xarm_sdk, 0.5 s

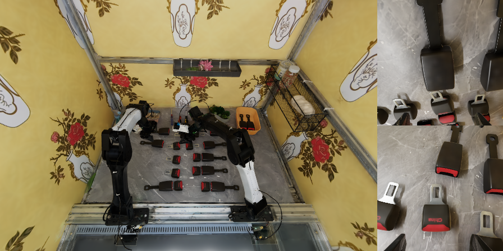R 409 48 99, -3 68 -73, 100 6 1, 66. L 425 216 103, 1 -27 -96, 97 -21 7, 64. Camera -137 26 899, 63 -3 -78, -3 -100 1
right.set_servo_cartesian([408.8, 47.8, 98.7, 179.4, -43.0, 93.6])
right.set_gripper_position(612)
left.set_servo_cartesian([424.8, 215.5, 103.3, 175.8, 15.0, 76.5])
left.set_gripper_position(597)

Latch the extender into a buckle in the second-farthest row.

right.set_servo_cartesian([401.4, 66.1, 85.5, 181.5, -42.8, 93.2])
right.set_gripper_position(623)
left.set_servo_cartesian([426.4, 219.8, 92.3, 180.3, 14.2, 81.6])
left.set_gripper_position(603)
